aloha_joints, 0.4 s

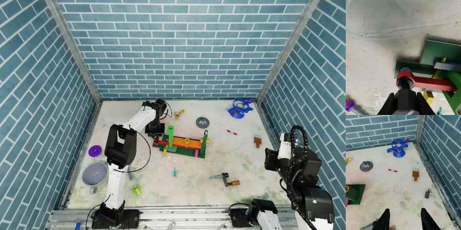R joints -8 29 54 -57 4 1, 188 -342 292, 84 -17 -52, -20 -98 1, 42. L joints -22 125 105 -70 -1 -21, 393 146 80, 1 1 -100, -2 -100 -1, 32. Camera -126 62 903, 64 -1 -77, -1 -100 1
[-0.387, 2.182, 1.839, -1.222, -0.011, -0.364, 0.34, -0.135, 0.499, 0.943, -0.988, 0.064, 0.025, 0.44]

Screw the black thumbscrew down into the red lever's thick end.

[-0.387, 2.182, 1.839, -1.222, -0.011, -0.365, 0.51, -0.135, 0.499, 0.943, -0.988, 0.064, 0.025, 0.45]
